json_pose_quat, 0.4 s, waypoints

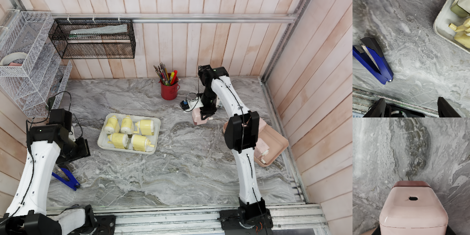R 443 -165 96, -5 17 -98, 98 19 -1, 54. L 217 330 168, 17 6 -98, 34 -94 0, 66. Camera -125 -12 932, 55 -3 -83, -4 -100 1
{"right": {"position": [0.443, -0.165, 0.096], "rotation": [0.072, -0.634, -0.768, -0.051], "gripper": 0.054}, "left": {"position": [0.217, 0.330, 0.168], "rotation": [0.014, -0.981, -0.172, -0.090], "gripper": 0.066}}

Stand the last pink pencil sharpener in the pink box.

{"right": {"position": [0.399, -0.285, 0.179], "rotation": [0.044, -0.833, -0.547, -0.076], "gripper": 0.014}, "left": {"gripper": 0.067}}
